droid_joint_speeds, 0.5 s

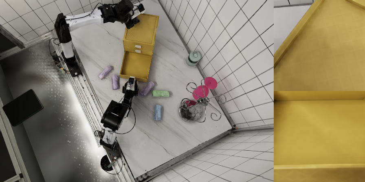R joints 38 114 29 62 -12 -5, 314 -7 37, 58 73 -37, 79 -62 0, 36. L joints -5 101 93 -39 0 0, 486 265 236, 69 -5 -73, -8 -100 0, 0. Camera 163 -364 1391, 10 20 -97, 89 -45 0

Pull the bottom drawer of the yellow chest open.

[-0.01, 0.00, 0.00, 0.00, -0.01, 0.01, 0.40, 0.00, 0.00, -0.01, 0.01, 0.00, 0.01, 1.00]
